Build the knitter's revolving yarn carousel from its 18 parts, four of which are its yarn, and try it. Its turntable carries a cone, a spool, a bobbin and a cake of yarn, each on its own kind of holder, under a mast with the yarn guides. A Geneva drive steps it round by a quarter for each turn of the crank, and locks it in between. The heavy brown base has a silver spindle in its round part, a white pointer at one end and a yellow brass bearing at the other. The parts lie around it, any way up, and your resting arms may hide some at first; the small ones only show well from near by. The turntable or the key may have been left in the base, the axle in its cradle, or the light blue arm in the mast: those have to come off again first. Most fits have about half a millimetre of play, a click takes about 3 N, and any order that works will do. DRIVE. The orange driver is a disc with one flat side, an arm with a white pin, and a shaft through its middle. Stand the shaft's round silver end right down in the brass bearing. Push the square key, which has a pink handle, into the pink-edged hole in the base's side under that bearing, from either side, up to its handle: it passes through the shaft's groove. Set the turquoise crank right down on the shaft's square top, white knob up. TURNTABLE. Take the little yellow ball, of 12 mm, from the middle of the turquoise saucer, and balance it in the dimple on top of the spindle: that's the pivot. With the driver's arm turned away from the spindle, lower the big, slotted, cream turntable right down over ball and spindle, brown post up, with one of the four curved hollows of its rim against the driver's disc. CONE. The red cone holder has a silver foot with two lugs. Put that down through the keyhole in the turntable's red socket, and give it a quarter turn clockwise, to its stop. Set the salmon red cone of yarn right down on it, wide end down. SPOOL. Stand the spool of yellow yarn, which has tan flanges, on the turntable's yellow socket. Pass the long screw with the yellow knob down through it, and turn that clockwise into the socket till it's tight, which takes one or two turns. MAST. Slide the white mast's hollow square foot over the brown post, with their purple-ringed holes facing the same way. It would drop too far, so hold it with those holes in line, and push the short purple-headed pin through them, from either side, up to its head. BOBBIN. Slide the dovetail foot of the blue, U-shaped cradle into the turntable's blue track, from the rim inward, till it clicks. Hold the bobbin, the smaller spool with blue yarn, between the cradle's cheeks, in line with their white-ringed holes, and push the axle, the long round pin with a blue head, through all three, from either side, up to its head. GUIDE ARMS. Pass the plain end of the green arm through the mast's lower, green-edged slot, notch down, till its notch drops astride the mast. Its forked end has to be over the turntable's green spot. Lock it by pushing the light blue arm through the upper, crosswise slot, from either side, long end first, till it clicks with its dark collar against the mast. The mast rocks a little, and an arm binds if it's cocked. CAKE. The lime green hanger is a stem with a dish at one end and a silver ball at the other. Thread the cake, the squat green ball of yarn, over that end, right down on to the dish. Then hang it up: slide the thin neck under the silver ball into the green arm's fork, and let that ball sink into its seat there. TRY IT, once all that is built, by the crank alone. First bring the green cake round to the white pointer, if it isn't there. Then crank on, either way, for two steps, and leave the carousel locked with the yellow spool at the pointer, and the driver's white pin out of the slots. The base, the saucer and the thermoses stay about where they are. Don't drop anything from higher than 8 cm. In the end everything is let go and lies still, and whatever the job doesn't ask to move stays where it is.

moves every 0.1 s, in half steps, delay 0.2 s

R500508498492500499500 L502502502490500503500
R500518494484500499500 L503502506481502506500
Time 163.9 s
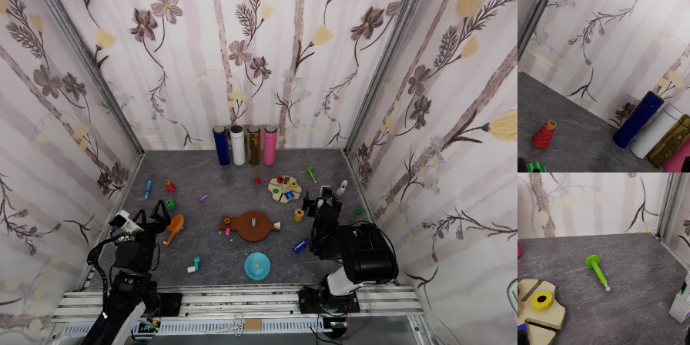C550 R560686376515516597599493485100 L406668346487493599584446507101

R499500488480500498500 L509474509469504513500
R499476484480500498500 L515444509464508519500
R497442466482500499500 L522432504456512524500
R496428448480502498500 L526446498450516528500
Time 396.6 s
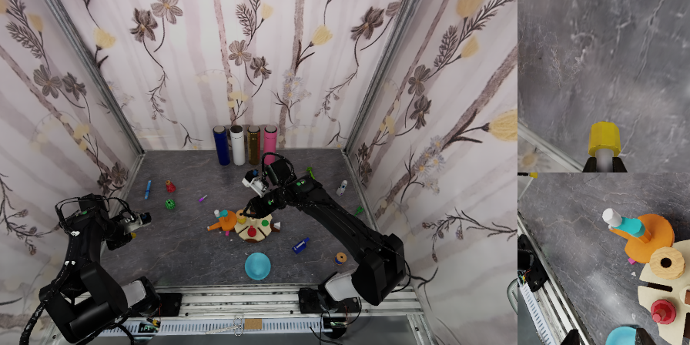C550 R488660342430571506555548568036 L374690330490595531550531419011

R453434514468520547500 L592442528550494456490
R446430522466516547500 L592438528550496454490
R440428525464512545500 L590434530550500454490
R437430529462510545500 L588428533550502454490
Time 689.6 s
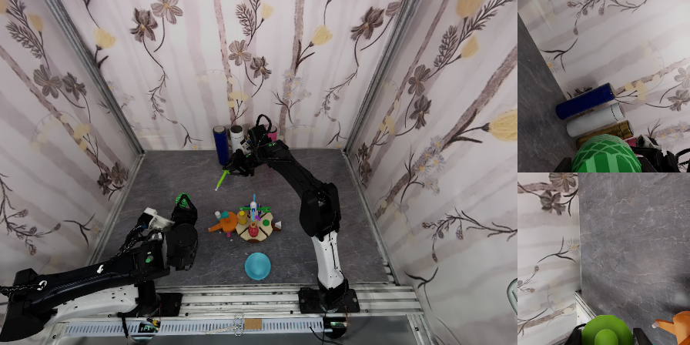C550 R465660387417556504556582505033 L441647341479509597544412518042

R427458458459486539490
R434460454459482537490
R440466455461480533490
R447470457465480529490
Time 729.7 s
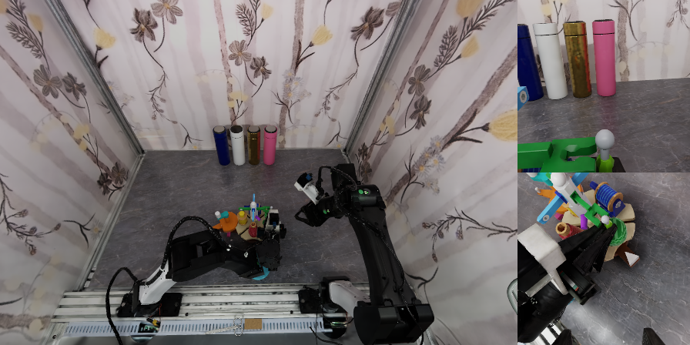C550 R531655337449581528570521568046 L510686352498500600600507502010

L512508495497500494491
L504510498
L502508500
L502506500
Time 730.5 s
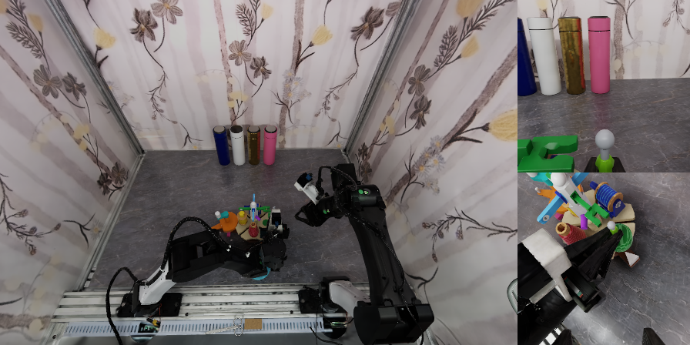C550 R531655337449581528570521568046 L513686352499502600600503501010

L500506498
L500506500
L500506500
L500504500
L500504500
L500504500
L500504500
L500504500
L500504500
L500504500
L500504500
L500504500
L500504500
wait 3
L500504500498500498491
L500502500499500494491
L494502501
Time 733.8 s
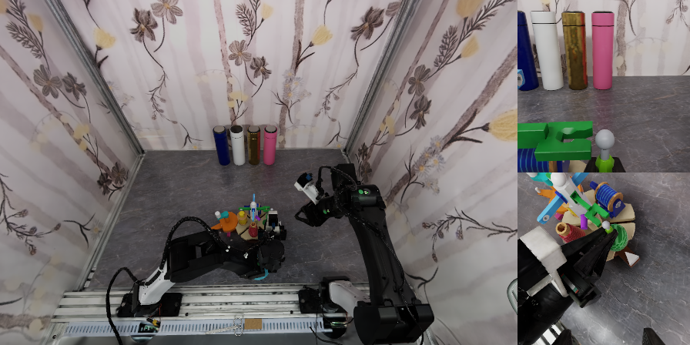C550 R531655337449581528570521568046 L510688351499503600600501501010

L500504502
L500506502
L500504502
L502504500
L502504500
L502504500
L500504500
L500504500
L500504500
L500504500
L500504500
L500504500
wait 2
L508502501
L514502503
L518502503
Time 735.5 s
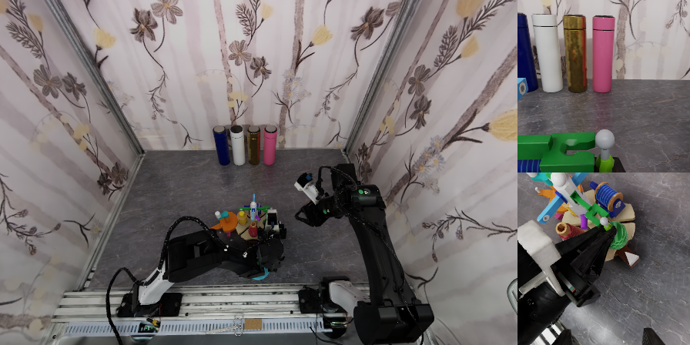C550 R531655337449581528570521568046 L510686351499503600600499501010

L512500503
L502504502
L494508501
L494508501
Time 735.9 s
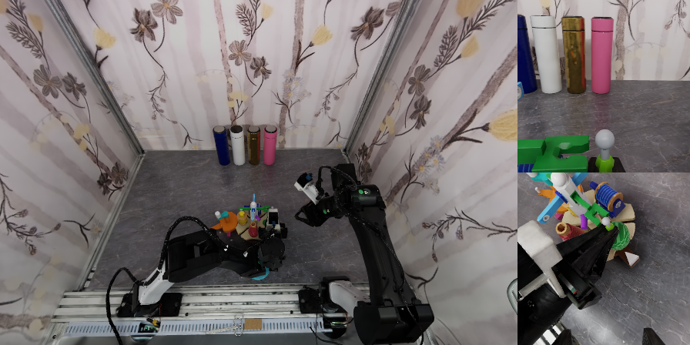C550 R531655337449581528570521568046 L511686351499503600600499501010

L494508501
hold
hold
hold
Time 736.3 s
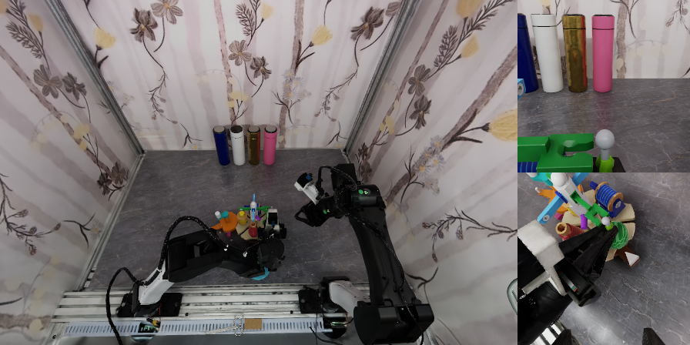C550 R531655337449581528570521568046 L510687351499503600600501501010

hold
L498500500
L496500500
L494500500
L494500501
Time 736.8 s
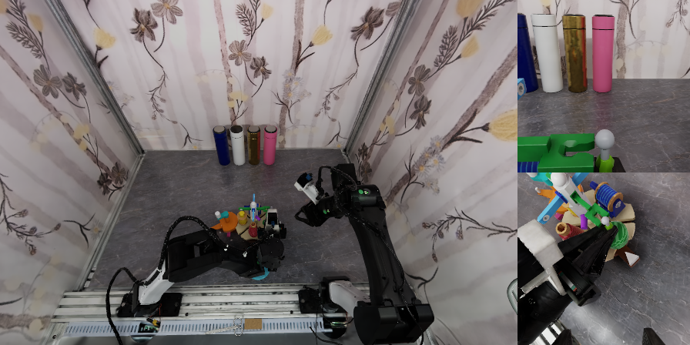C550 R531655337449581528570521568046 L510687351499503600600500501010

L494498501
L494494501
L494494500
L494492500
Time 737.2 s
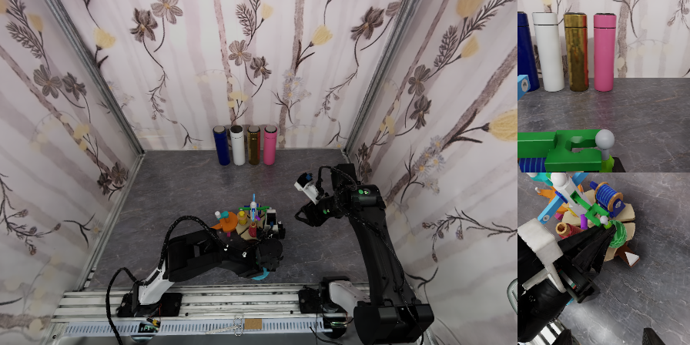C550 R531655337449581528570521568046 L509687352499503600600501501010

L490488499
L486488499
L482486500
L482482500
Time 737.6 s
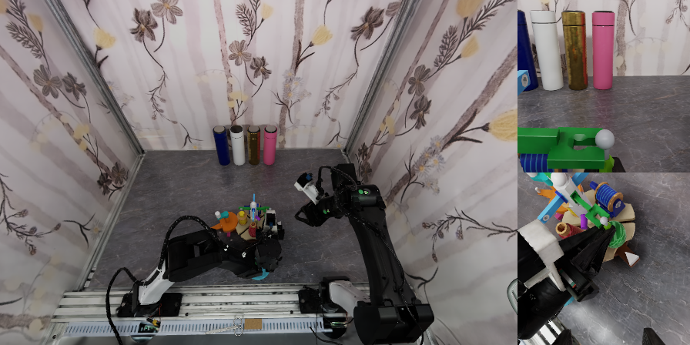C550 R531655337449581528570521568046 L509689351500503600600501500010

L480480502502494496491
L478482504502492496491
L476482504502492496491
L476482504502490498491
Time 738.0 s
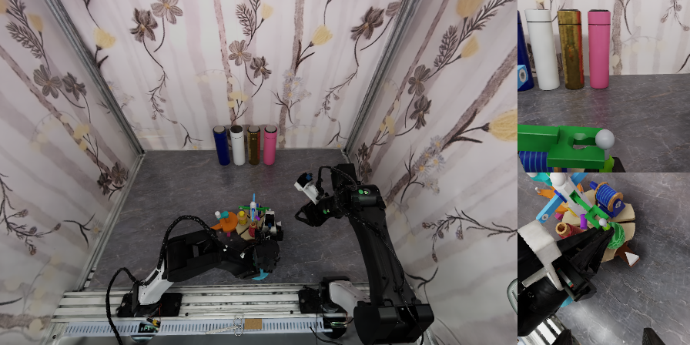C550 R531655337449581528570521568046 L508689351503503600600501497010

L475482506502490498491
L500500500500500500491
hold
hold
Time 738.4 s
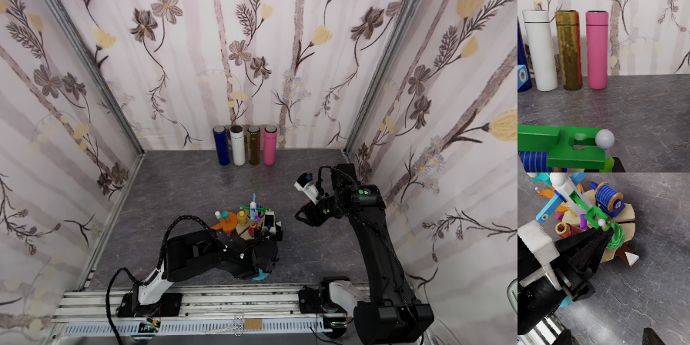C550 R531655337449581528570521568046 L508689351505503600600501495010

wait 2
L498498500
L498496500
L498494500
L498494500
L498492500
L498492500
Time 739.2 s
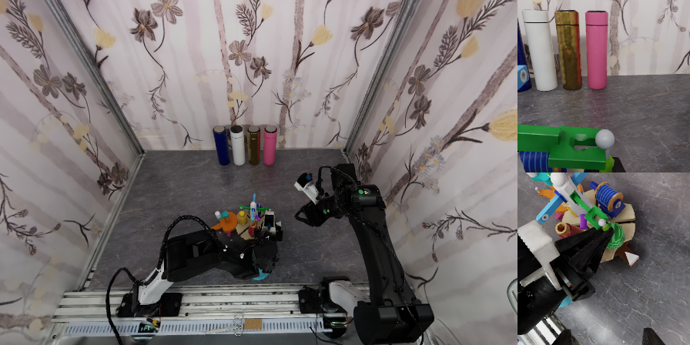C550 R531655337449581528570521568046 L508689351505503600600501495010

L496492500
L494492500
L494492500
L492492499
L490490501
L490492501
L490492501
L490492501
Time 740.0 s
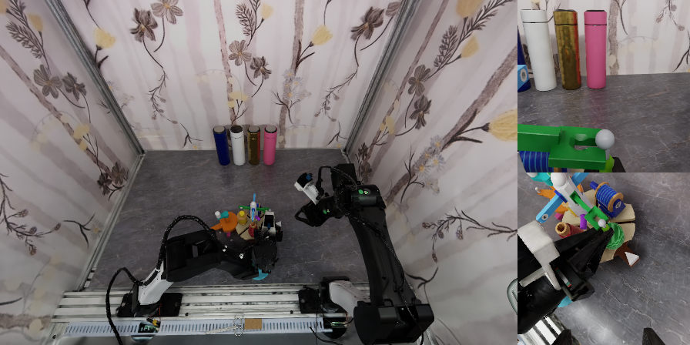C550 R531655337449581528570521568046 L508689350506503600600501494010

L490492501
L490492501
L490492501
L494494501
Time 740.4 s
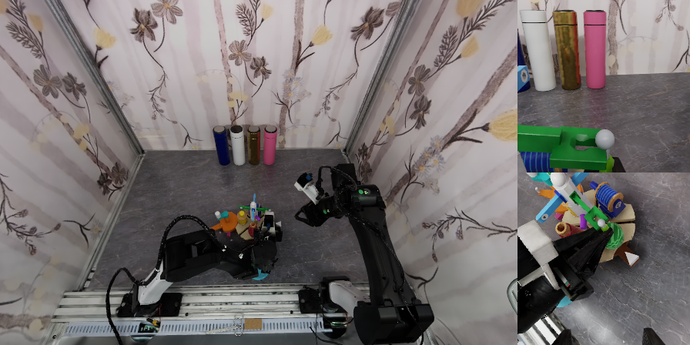C550 R531655337449581528570521568046 L508689350506503600600502494010

L500496500
L504498498
L506498499
L506498499
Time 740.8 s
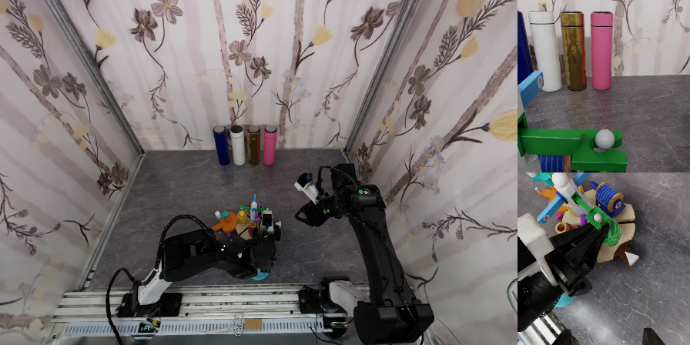C550 R531655337449581528570521568046 L506688351503503600600501497010

L506498499
L506498499
L504498498
L504498498
L504498498
L504498498
L504498498
L504498500
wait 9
L496500500
L494500500
L492500499
L492500499
L490502499
L490504499
L490506499
L490508499
L490508499
L490508499
L490508499
L490508499
L490506499
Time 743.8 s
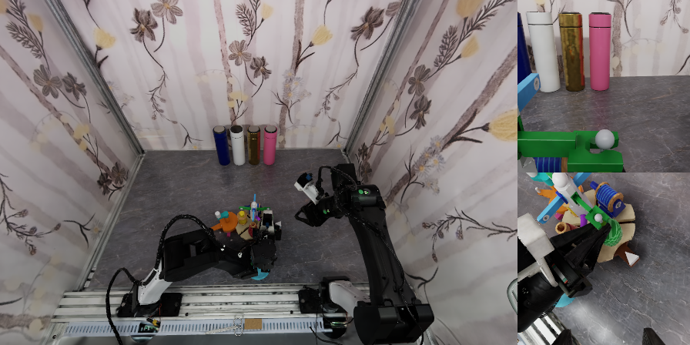C550 R531655337449581528570521568046 L507688351504503600600501496010

L492504501
L496502502
hold
hold
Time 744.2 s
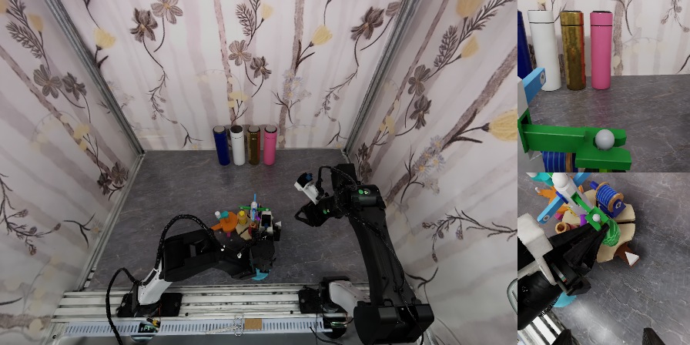C550 R531655337449581528570521568046 L506689351504503600600501496010

hold
L498500502500498502514
L498500502500498502509
L498500500500498502507
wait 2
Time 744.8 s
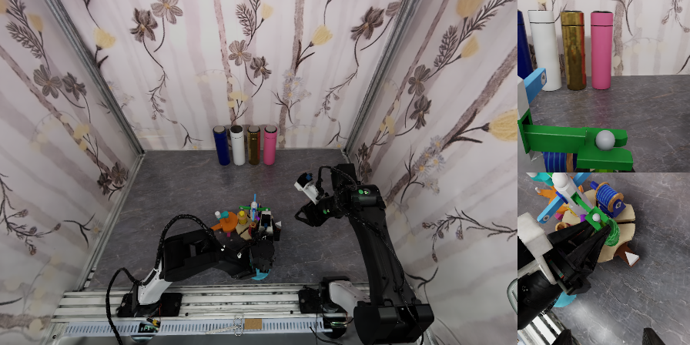C550 R531655337449581528570521568046 L506689351504503600600501496019

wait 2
L499500494
L499500488
L498500472
L497502460500498504500
L502482452497500508500
L510460451497500510500
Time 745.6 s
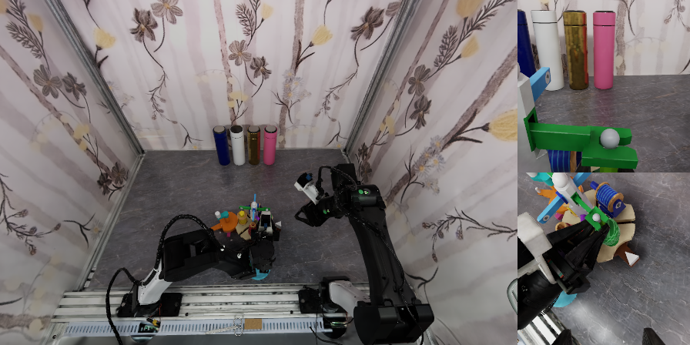C550 R531655337449581528570521568046 L505689350503503600600501497019

L513420465497500510500
L516394477497500510500
L515376489497502508500
L513370493497502508500
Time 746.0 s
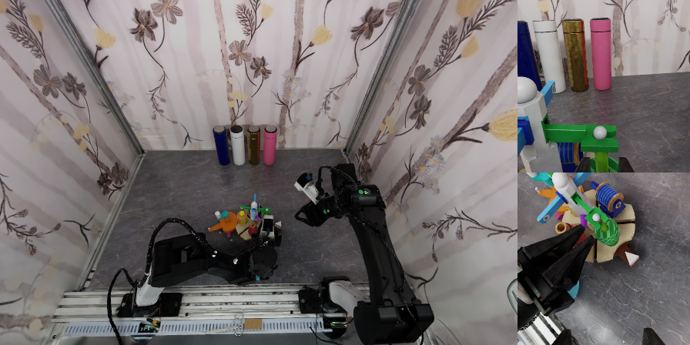C550 R531655337449581528570521568046 L506681343503504600600505496019

L506376500497506516500
L503384508496510524500
L506416527495516538500
L510440545494522548500
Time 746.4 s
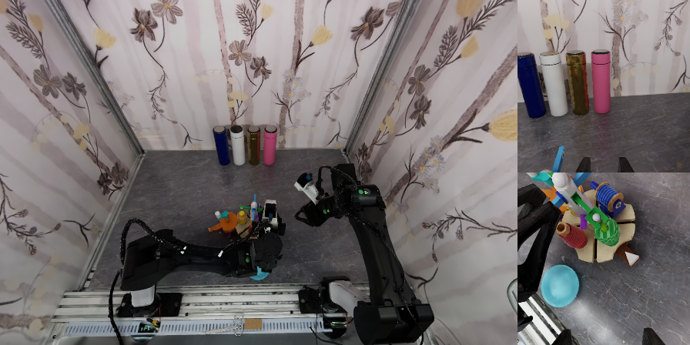C550 R531655337449581528570521568046 L507657343504503600600505496019

L513476561491524555500
L517498566489526559500
L513506561487528555500
L509502557488528551500
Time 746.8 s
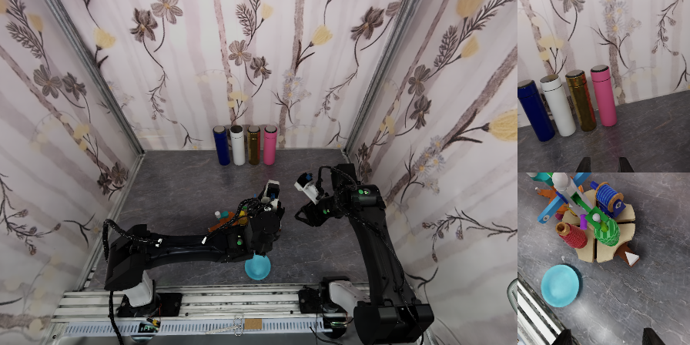C550 R531655337449581528570521568046 L505646351509507599597522490019

L502498550488526543500
L500494542489524537500
L499492532490520529500
L505490516492516519500
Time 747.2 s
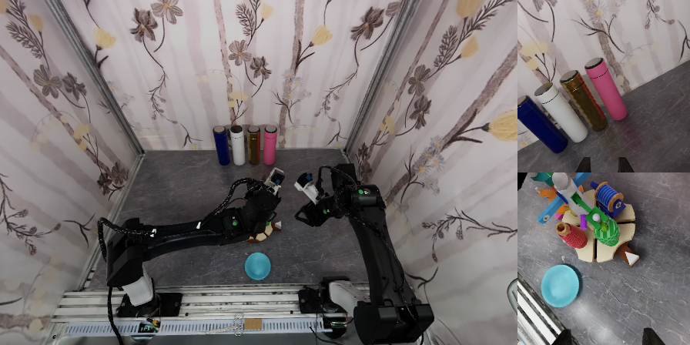C550 R531655337449581528570521568046 L502647362515516597587544479019

L503490510495514514500
L501488510495512510500
L497484514497510508500
L497478516498508506500
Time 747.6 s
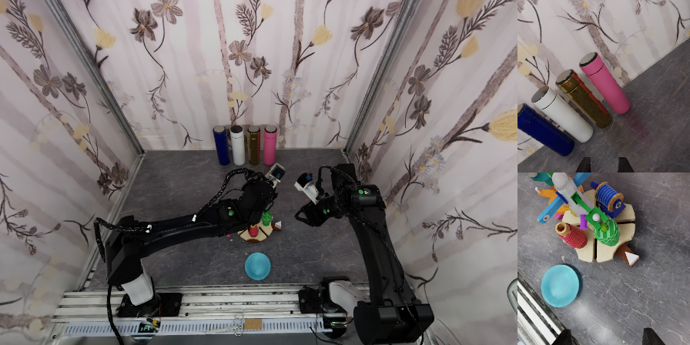C550 R531655337449581528570521568046 L500648365519523595580553471019

L497476514498508504500
L499474512498508504500
L497478512498508504500
L501478506500506502500
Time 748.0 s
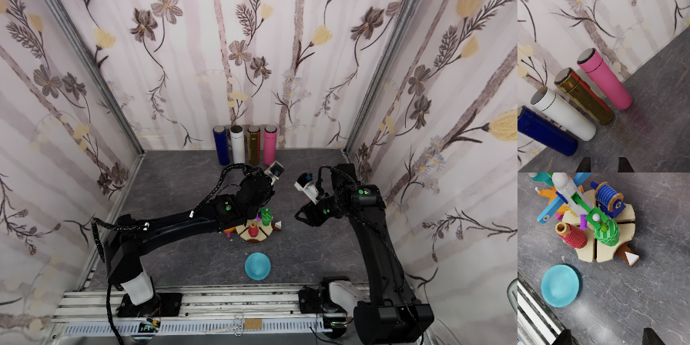C550 R531655337449581528570521568046 L498648368520526594576556468019

L504478502
L506476499
L506476499502504494500
L506476499502502494500
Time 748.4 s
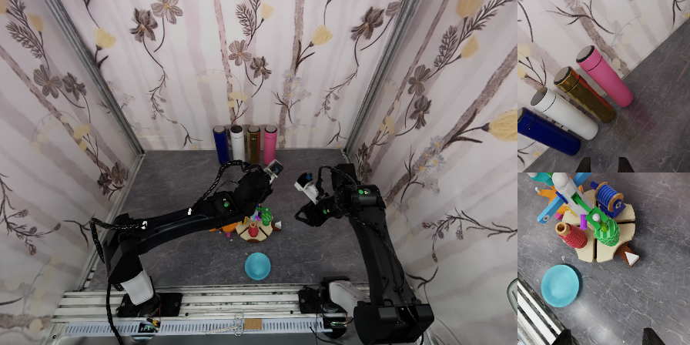C550 R531655337449581528570521568046 L497648369521529594573559466019

L506474500503502492500
L504476500502502494500
L504484500
L502492500
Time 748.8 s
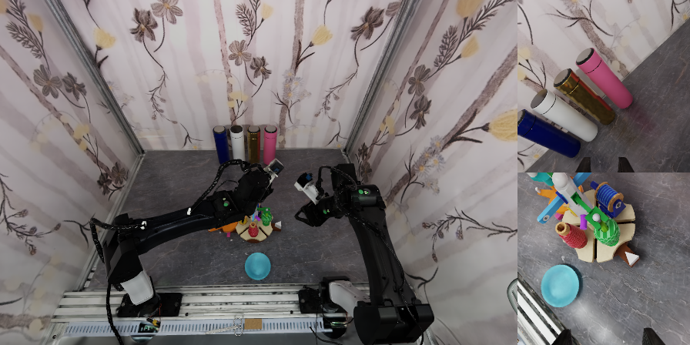C550 R531655337449581528570521568046 L498646369522528593574558465019

hold
hold
hold
L487508515493508513500
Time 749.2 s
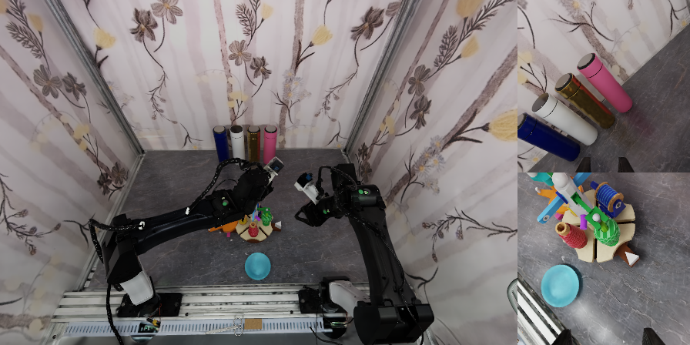C550 R531655337449581528570521568046 L498645369523527593574557465019

L474516528486516525500
L457522535479524536500
L451528530474530542500
L451534512470536544500
L450538500466540541500
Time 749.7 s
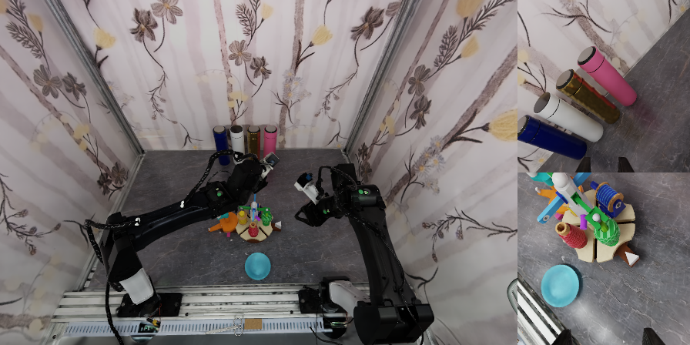C550 R531655337449581528570521568046 L492645375525535591567562458019

L443542487463542539500
L438540479461542535500
L433536466457544531500
L431532456456546524500
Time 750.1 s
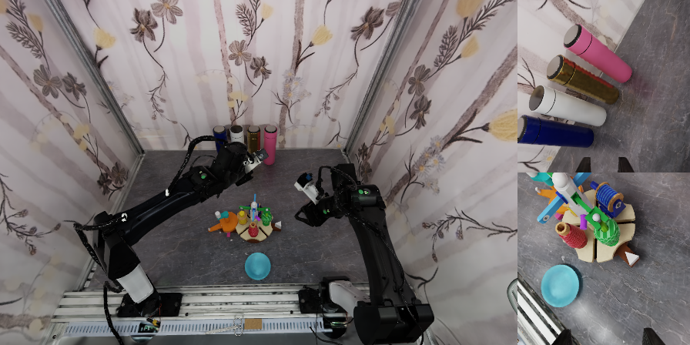C550 R531655337449581528570521568046 L481645380530551581548565441019

L431526440454546518500
L430522428453548512500
L455520434463538509500
L460512426464538501500
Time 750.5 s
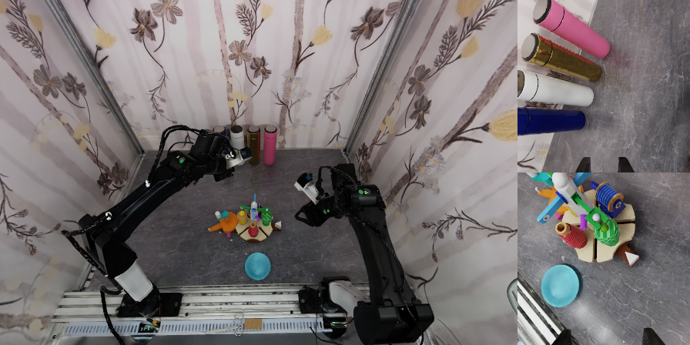C550 R531655337449581528570521568046 L467645378536567565530557424019

L460508420462538497500
L464506425464534495500
L458492424467530491500
L463486413465532485500
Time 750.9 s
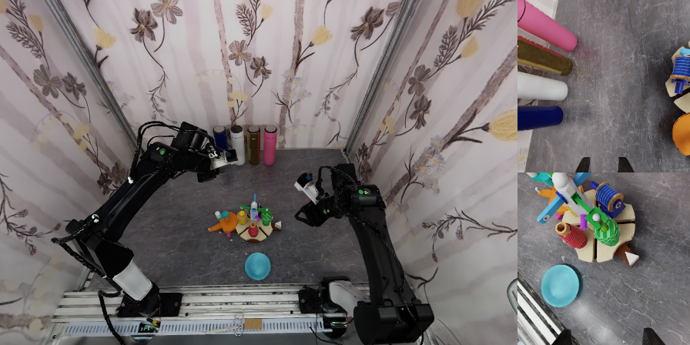C550 R531655337449581528570521568046 L458643372543576548518545413019

L469484415467530483500
L465478411466528477500
L468476405464528471500
L481484420470524475500
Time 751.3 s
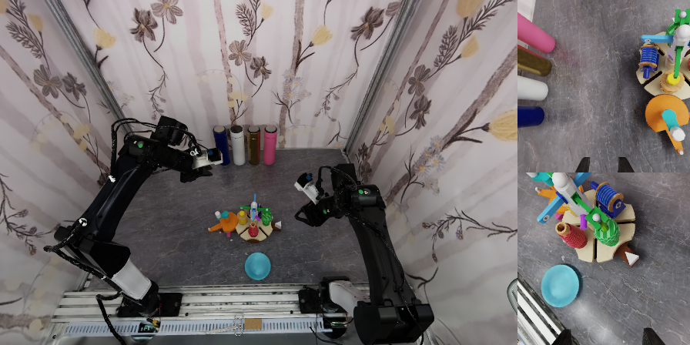C550 R531655337449581528570521568046 L450639365552578535511535407019

L491522439472520480500
L502558458471516482500
L504592470471512488500
L505604486474508494500
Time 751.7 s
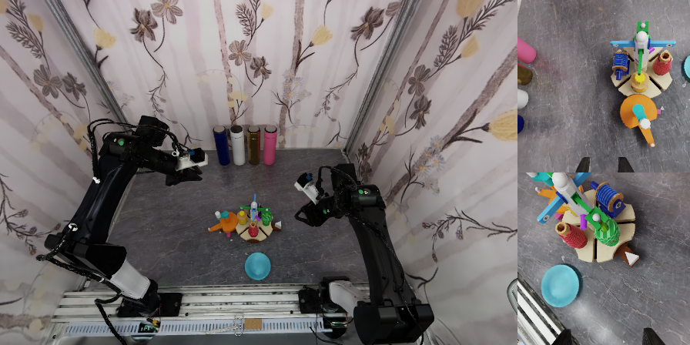C550 R531655337449581528570521568046 L444637357562575524507525403019

L510600495482506497500
L512566497490506495500
L513564493492504497500
L513572489492504497500
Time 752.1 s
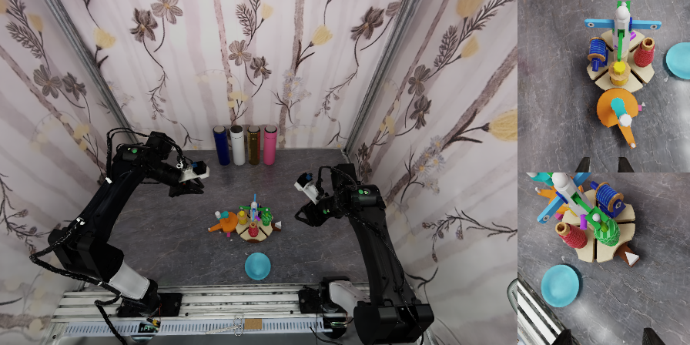C550 R531655337449581528570521568046 L443652356562577513505513401019

L512588481486504499500
L509574485486502499500
L513564485488502499500
L515556483490502499500
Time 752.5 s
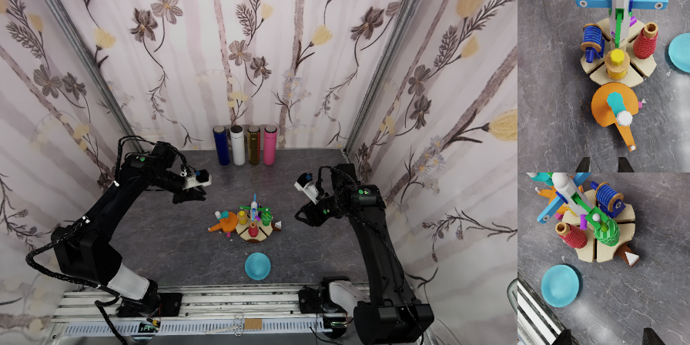C550 R531655337449581528570521568046 L443662355562577511505511401019

L516558477488502501500
L514552477488502501500
L512544479488500501500
L508540481488500501500
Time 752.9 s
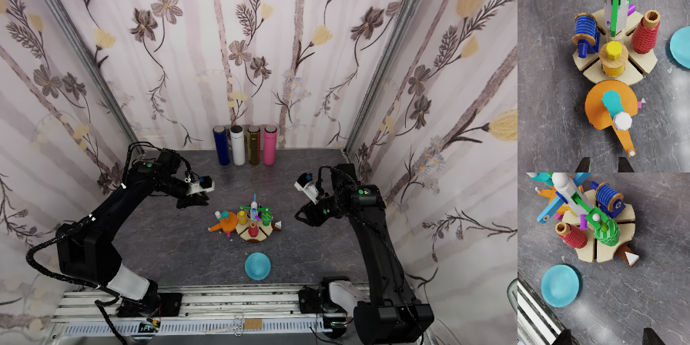C550 R531655337449581528570521568046 L445669355562578510503510401019

L508538479488500501500
L508538479488500503500
L508538477486500503500
L506538476486500503500
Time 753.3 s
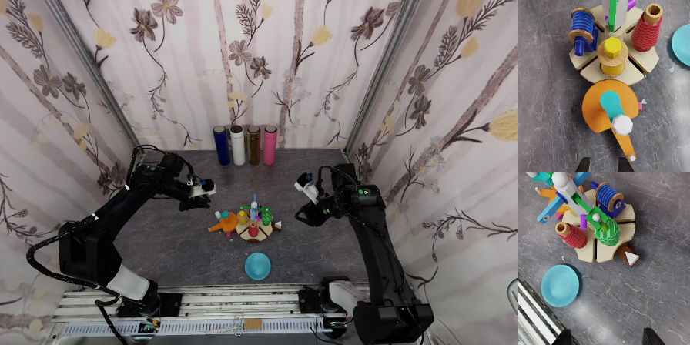C550 R531655337449581528570521568046 L446672354562578510503510401019

L504534478486500503500
L502530478486500503500
L504526478488500501500
L504526478486500501500
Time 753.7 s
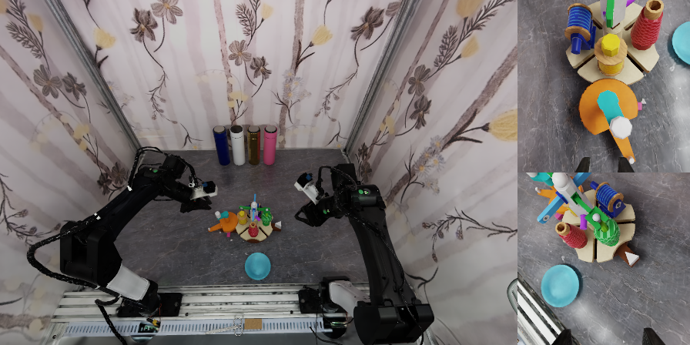C550 R531655337449581528570521568046 L446674354562578509503509400019

L502526476486500501500
L504522476486500501500
L504520480488500501500
L501512486492500501500
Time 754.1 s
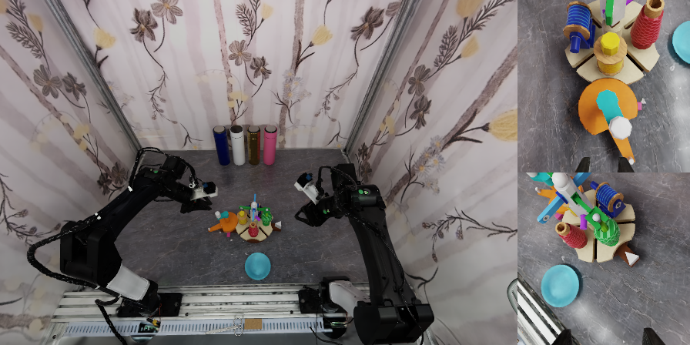C550 R531655337449581528570521568046 L446675354562578508503508400019

L501506492494500500500
L499504494
L500502496
L500502496
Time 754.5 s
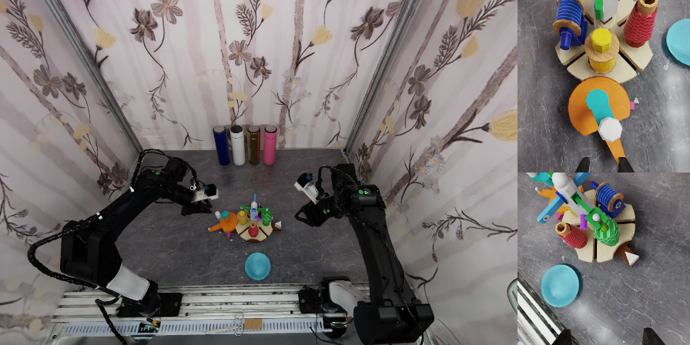C550 R531655337449581528570521568046 L446677352561579506503505400019

hold
hold
hold
hold
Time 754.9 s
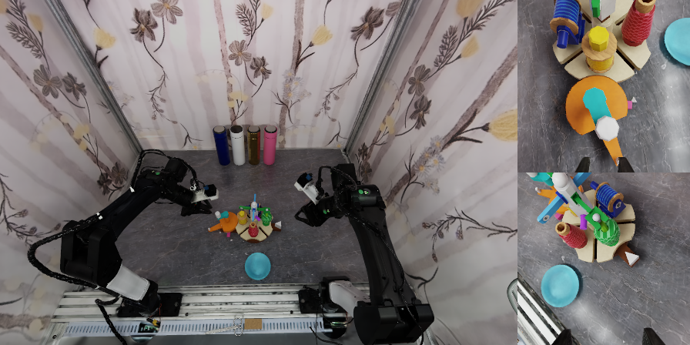C550 R531655337449581528570521568046 L446677351561579505503504400019

hold
L504502504502500500522
L507504509502498498522
L517516509502498498513
L525526510
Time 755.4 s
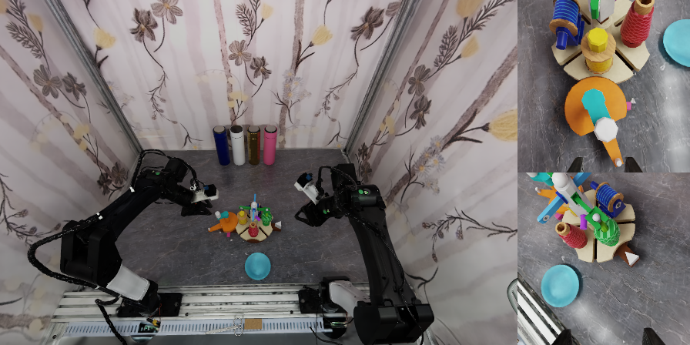C550 R531655337449581528570521568046 L447677351562579505503504400033

L529530508
L521522514
L517518515
L515518515
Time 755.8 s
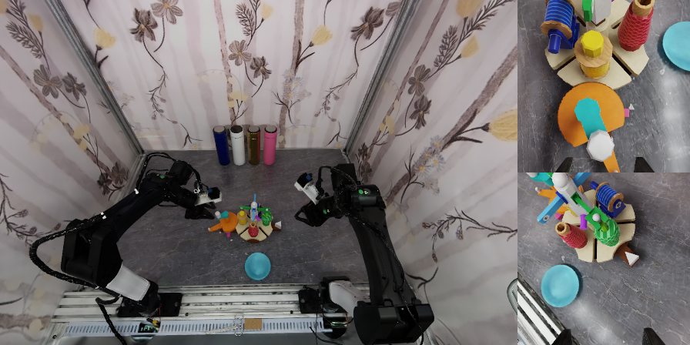C550 R531655337449581528570521568046 L450681350562578504503503400040

L515520511504500502500
L513522511
L511520513
L509522511
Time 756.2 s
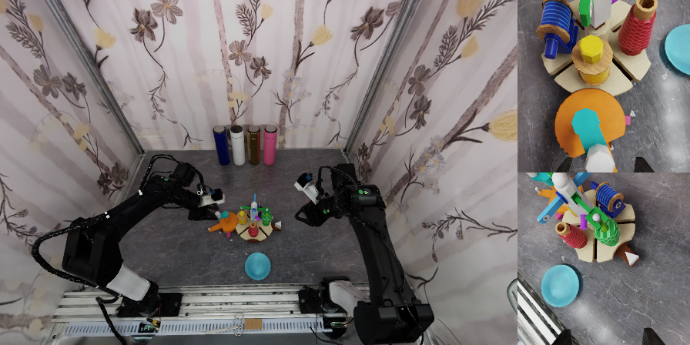C550 R531655337449581528570521568046 L452683350563578504503503400040

L509520511
L505516512
L501512514504498504500
L499510516504498504500
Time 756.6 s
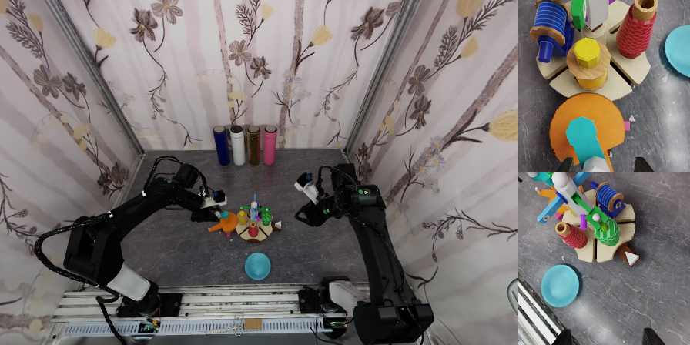C550 R531655337449581528570521568046 L454684350563577503502503400040

L499510514504498504500
L499508514504498504500
L499506514504498504500
L499506514504498504500
